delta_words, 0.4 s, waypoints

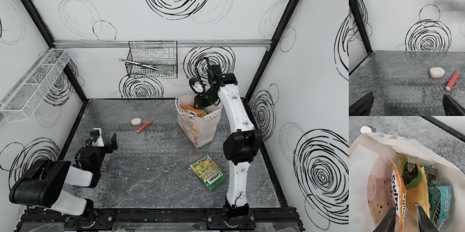R 117 628 584, -37 88 30, 79 13 60, 28. L -355 745 483, -3 14 99, 100 0 2, 93. Camera 879, 0 77 64, 100 0 0

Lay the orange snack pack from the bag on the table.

R left 5 down 28 near 10 tipnear 6 ccw 1 tipright 1 close 1 L right 0
